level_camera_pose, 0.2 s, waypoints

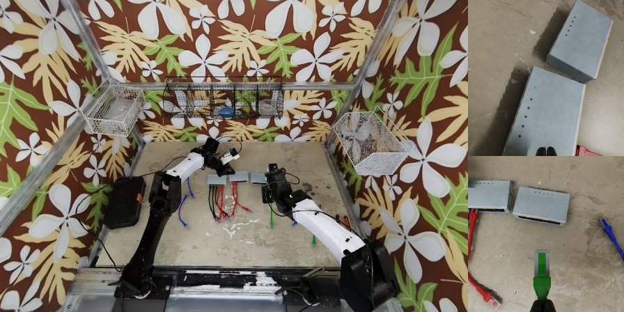R 140 730 436, -6 76 65, 100 0 9, 6. L -21 831 603, 73 68 4, 30 -27 -92, 0. Camera 886, -1 76 65, 100 2 0
R535683359494576565600500509006 L495708401573568504530473408000

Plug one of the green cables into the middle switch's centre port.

R522681361495577564600500508000 L495710401573568505530474408000
